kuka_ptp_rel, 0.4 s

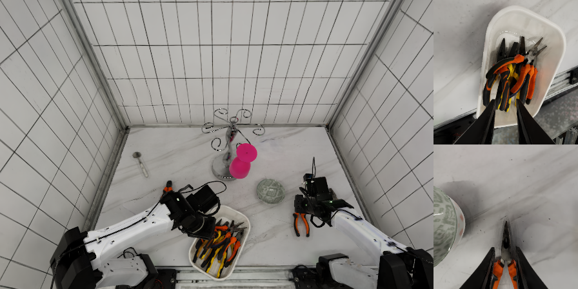R joints 8 65 29 -24 4 13, 261 -281 49, 51 0 -86, -10 -99 -6, 29. L joints -53 70 52 -57 9 -39, 124 94 112, 1 -30 -95, -27 -92 28, 30. Camera -132 57 884, 65 0 -76, -1 -100 -1

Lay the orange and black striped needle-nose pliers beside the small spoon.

R: PTP_REL {A1 1.59, A2 -5.79, A3 6.41, A4 -12.65, A5 0.45, A6 1.55}
R: GRIP(29.7)
L: PTP_REL {A1 -0.69, A2 2.04, A3 -4.25, A4 6.91, A5 -0.13, A6 -1.43}
L: GRIP(28.3)
